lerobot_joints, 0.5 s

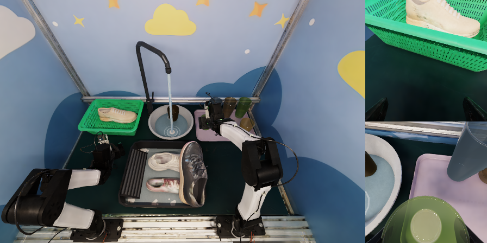R joints 13 109 77 -15 3 3, 500 -204 116, 69 10 -72, 14 -99 0, 72. L joints -3 89 21 37 -18 -11, 365 335 57, 84 26 -47, 30 -95 2, 96. Camera -59 -40 794, 63 -3 -77, -2 -100 2
{"right_j1.pos": 12.8, "right_j2.pos": 108.6, "right_j3.pos": 76.5, "right_j4.pos": -14.8, "right_j5.pos": 2.9, "right_j6.pos": 2.6, "right_grip.pos": 75, "left_j1.pos": -3.1, "left_j2.pos": 89.2, "left_j3.pos": 21.0, "left_j4.pos": 37.4, "left_j5.pos": -17.6, "left_j6.pos": -11.2, "left_grip.pos": 100}

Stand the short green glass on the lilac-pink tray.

{"right_j1.pos": 5.1, "right_j2.pos": 105.6, "right_j3.pos": 72.9, "right_j4.pos": -11.4, "right_j5.pos": 3.0, "right_j6.pos": 2.7, "right_grip.pos": 70, "left_j1.pos": -3.1, "left_j2.pos": 89.2, "left_j3.pos": 21.0, "left_j4.pos": 37.4, "left_j5.pos": -17.6, "left_j6.pos": -11.3, "left_grip.pos": 100}
